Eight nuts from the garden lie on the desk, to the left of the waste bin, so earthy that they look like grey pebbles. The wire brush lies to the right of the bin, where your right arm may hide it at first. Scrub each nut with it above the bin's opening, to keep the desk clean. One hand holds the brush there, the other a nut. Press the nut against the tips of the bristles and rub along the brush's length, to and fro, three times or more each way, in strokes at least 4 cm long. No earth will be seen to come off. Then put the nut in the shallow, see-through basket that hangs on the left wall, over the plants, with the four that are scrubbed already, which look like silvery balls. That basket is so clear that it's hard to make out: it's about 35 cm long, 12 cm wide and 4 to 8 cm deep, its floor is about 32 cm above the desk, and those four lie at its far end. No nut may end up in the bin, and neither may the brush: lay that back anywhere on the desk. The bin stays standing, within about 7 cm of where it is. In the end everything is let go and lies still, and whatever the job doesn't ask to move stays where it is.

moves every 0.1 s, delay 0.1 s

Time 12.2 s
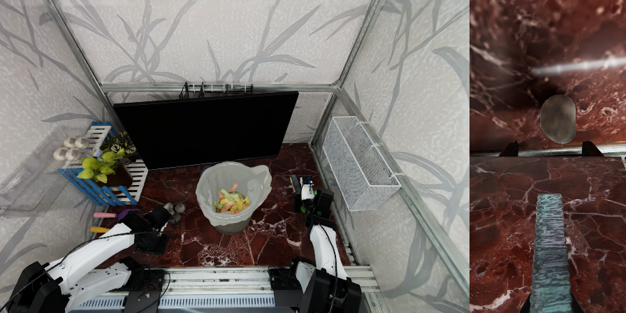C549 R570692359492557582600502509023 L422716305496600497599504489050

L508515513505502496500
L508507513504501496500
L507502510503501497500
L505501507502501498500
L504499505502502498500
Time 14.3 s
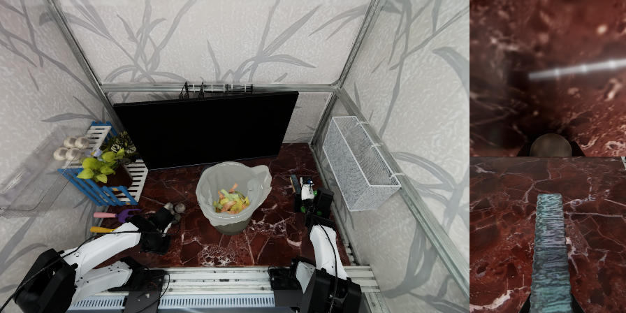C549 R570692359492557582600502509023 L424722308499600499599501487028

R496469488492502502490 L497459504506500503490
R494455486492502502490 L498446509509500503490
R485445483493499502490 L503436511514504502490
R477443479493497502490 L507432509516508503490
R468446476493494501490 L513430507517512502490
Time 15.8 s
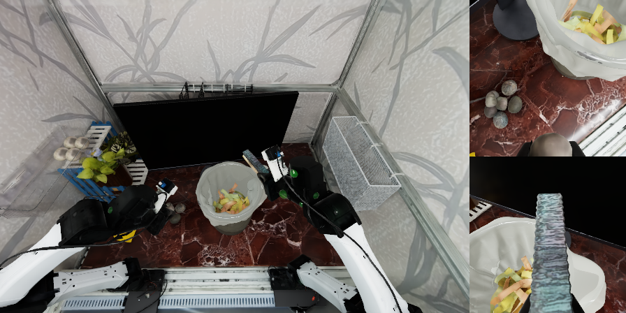C549 R518628341446548570580502560023 L449648320535578552581503441028

R442500487505484503490 L558432524520521485490
R465514495504492502490 L563437527518519485490
R483528500503497501490 L566440530517518484490
R498536503500501498490 L568445534516515484490
R503533502500503498490 L568447536516514483490
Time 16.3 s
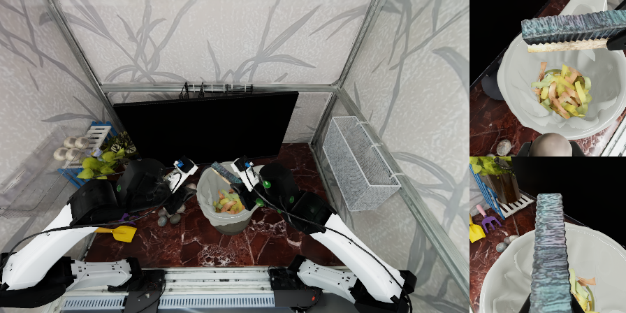C549 R499634335432547557565502576023 L470629330555564553566505425028

R503517503 L565454535515512484490
R503508503502503500490 L561460533514511485490
R502502504502502500490 L547477526511508487490
R502503504 L536489520509505489490
R502504503 L523499513507503492490
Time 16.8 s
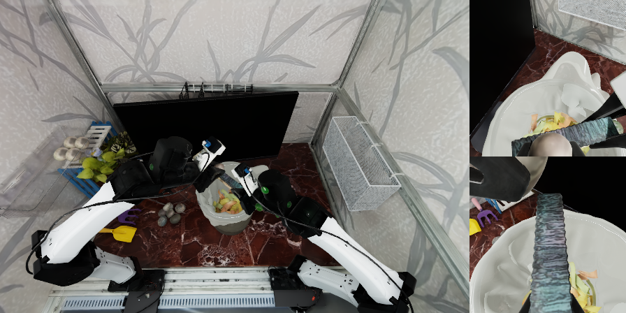C549 R500639335433548557566501575023 L490622342567552552559505419028

R502504503 L518506510505502495490
R502504502 L513500507505502496490
R502504502 L510491505505502495490
R501502501 L509485504506502494490
L508486504505502495490
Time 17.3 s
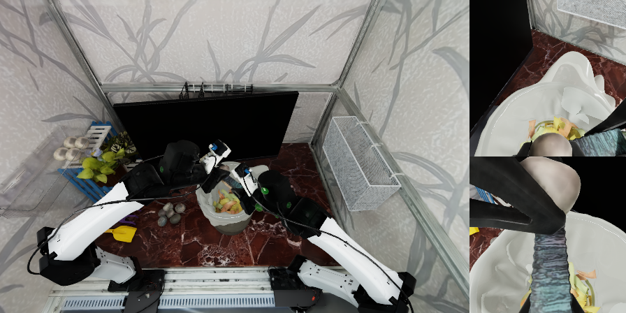C549 R500640335434548558566501575023 L493627344568552552558505419028

L508487503505502495490
L507488503505501496490
L507489503504501496490
L505493502503501497490
L503495501
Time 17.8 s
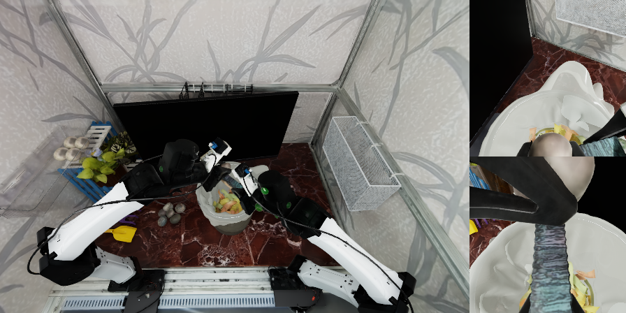C549 R500640335434548558567501575023 L495624345571547553557506418028

L502499500
hold
L501502500
L500503500
L500503500
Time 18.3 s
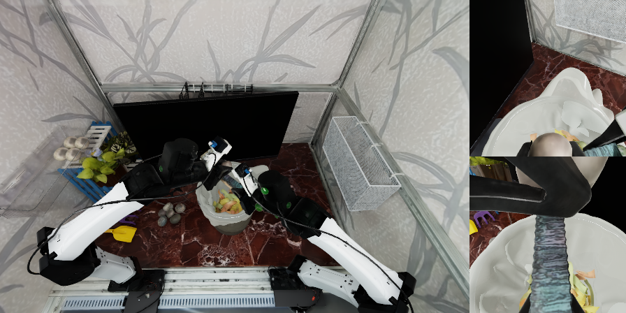C549 R500640335434548558567500575023 L495623345571546553557506418028

L500503500
L500503500
L500503500
L500503500
L500502500
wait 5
L490508504499499500490
L480516508
L477517509
L481505507502499497490
R499496501 L489503501503499497490
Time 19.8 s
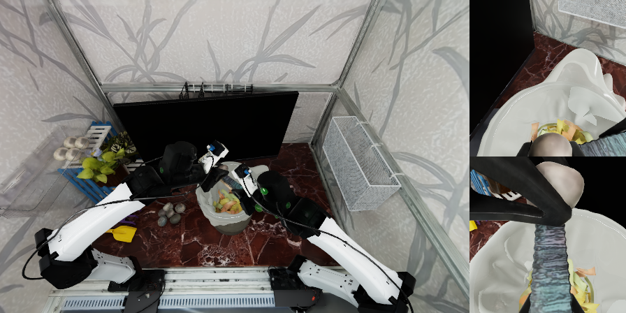C549 R500642335435549558566500575023 L490631348570549552557504418028

R499495501 L495509498
R499495501 L508513488500500499490
R499494501 L520517478498499499490
R498493502502500503490 L528516472494499498490
R498492502502500503490 L531515469490499496490
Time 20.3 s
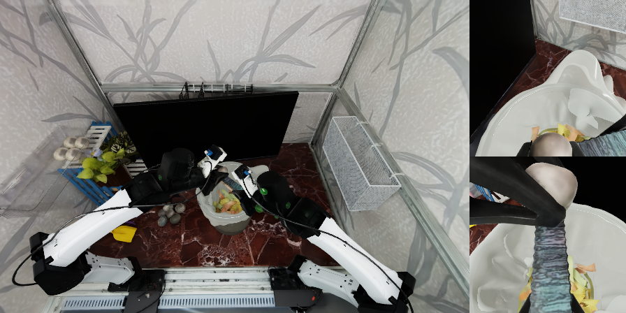C549 R501643335436551557567500575023 L493632345572544554558505418028

R497490503503500504490 L523511478489498497490
R497491502503500503490 L517510486490498499490
R497491502503500503490 L498512501494498503490
R497492501502500503490 L482514512499499506490
R498494501 L472515518501500508490
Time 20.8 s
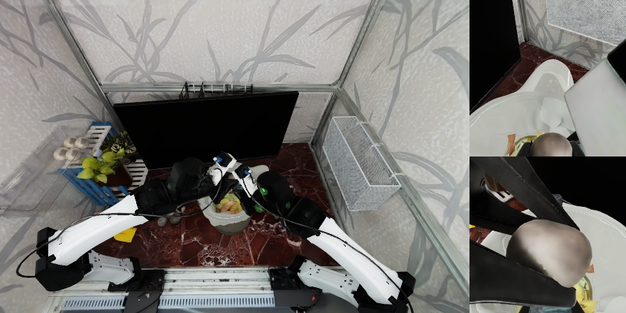C549 R501642335436550558567500574023 L500631339574542552558499419028

R499495500 L467516522502500510490
L465520523501498511490
R502502498 L467523521499498511490
R502504497 L473522515497498511490
R502503497 L476520511496498510490
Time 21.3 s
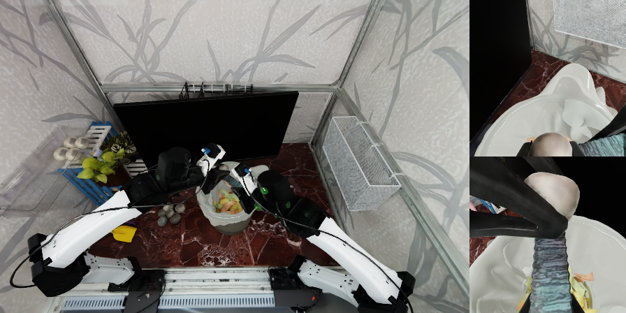C549 R500640336435547560567500574023 L491629348575539553557503418028

R502502497 L494522496496498509490
R502502498 L507524484496497509490
R502501499 L517523477494497507490
L522523473490498504490
L522523476488498502490
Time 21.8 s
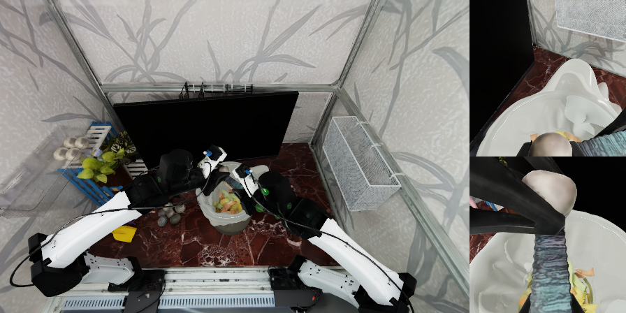C549 R501641335435549558567500574023 L495630343574540554557506418028

R497498502 L521522479487498500490
R496496503 L516517483488498501490
R496494504502500502490 L512513486489499501490
R496494504502500502490 L496514499494500505490
R496495503 L481517511498500508490
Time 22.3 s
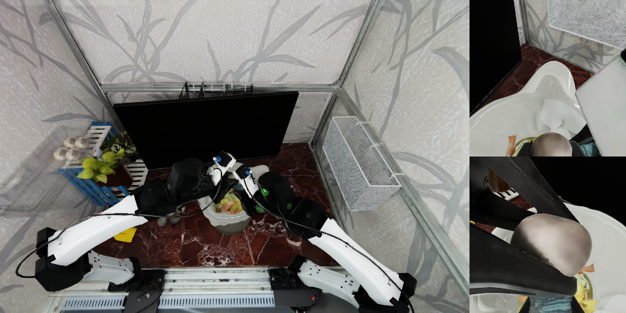C549 R501642335436550558567500574023 L500631339574541554559499419028

R497496502 L472517517501501509490
R499496500 L467517520502501511490
R503498497 L466518520501499511490
R504499496 L468519519499499510490
R504501496 L474519513498499509490
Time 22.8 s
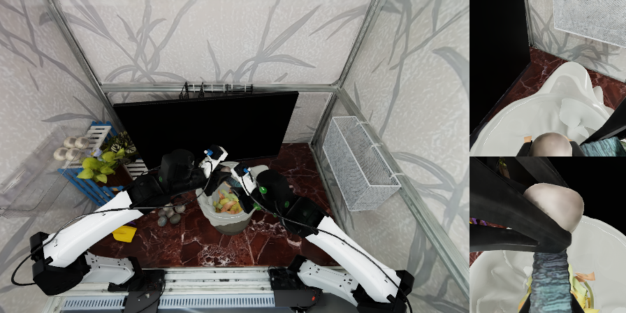C549 R499640336434547559567500574023 L494630346575539553557502418028

R504502496 L477517510497499509490
R505502497 L494520495496499509490
R505502497 L508523483496498508490
R504502497 L517523476493497506490
R502501497 L522523472490498503490
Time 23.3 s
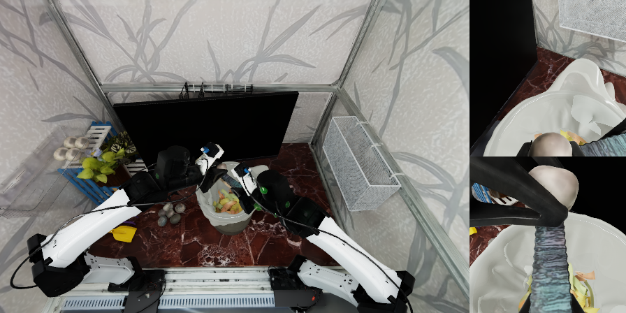C549 R500640336435548559567501574023 L492630347574540555557506418028

L522523475487498502490
R499501503 L522524477486498501490
R498500504 L517520482488498502490
R497498504 L512517485489500502490
R496497503 L495517499494500505490
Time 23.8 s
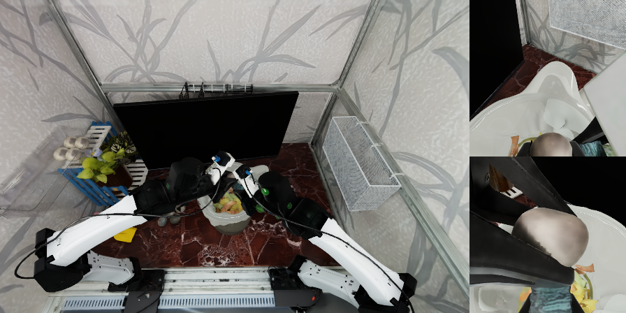C549 R501642335436550558567500574023 L500631340574540554559500419028

R497497502 L481518510498501508490
R498498502 L473518516500501510490
R499498500 L468518519502501511490
R502501497 L466520520501499511490
R503503496 L467522519499499511490
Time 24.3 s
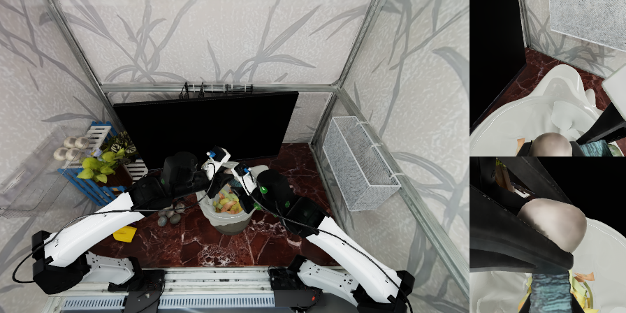C549 R499640336434547559567500574023 L496629344576539553557501418028

R504504497 L473521515497499510490
R504504497 L477519511496499510490
R503504496 L494521495496499509490
R503503497 L509522483496498508490
R502502498 L518522476493497506490
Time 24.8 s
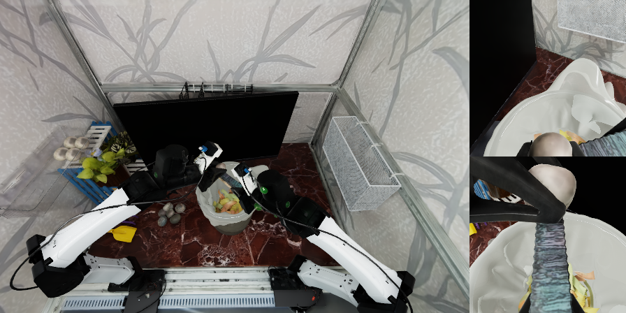C549 R500640336435547559567500574023 L491630348574540554557505418028

L523522473490498503490
R497502503 L523523475487498501490
R496500504 L522522477487498501490
R496498505 L517518481488499501490
R496497504 L513515485489500502490
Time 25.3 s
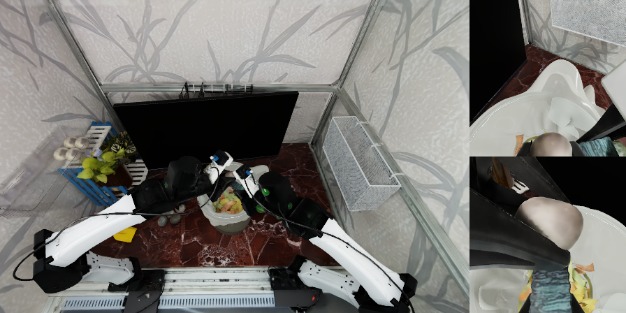C549 R501642334436550558567500574023 L499631340574541554559501419028

R497496504502500502490 L495515499494500505490
R497496502 L481517510498501508490
R498498501 L473518516500501510490
L467519519501501511490
R503502497 L466521520500499511490
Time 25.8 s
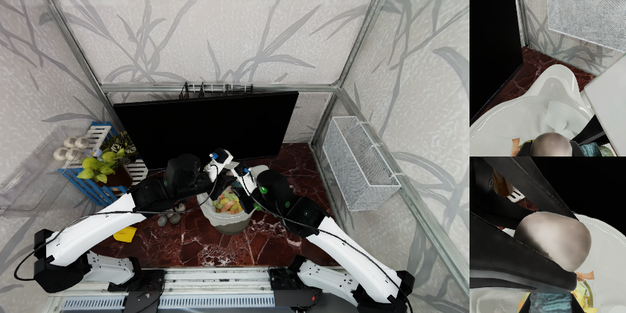C549 R499640337434546559567500574023 L497629343576539553557500418028

R504504496 L467523519499499511490
R504505495 L473521514497499511490
R504505496 L478519510496499510490
R504504497 L486504504496499509490
R503504498 L491489501496498508490
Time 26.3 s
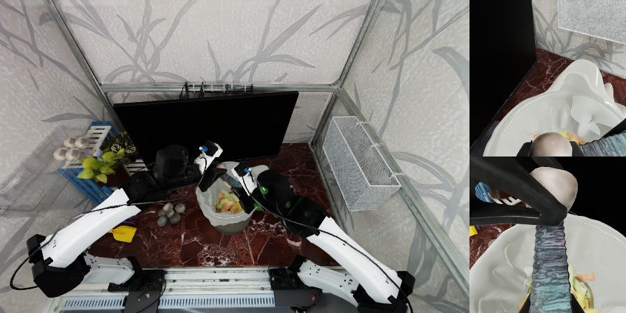C549 R499640336434547559567501574023 L490629349575540553556504417028

R502504498 L489475495497498507490
R500508500498501497490 L486465490498498505490
R499514502497501496490 L486474489498498504490
R500514503496501496490 L488486492499498503490
R500513501497501496490 L492502496498498504490
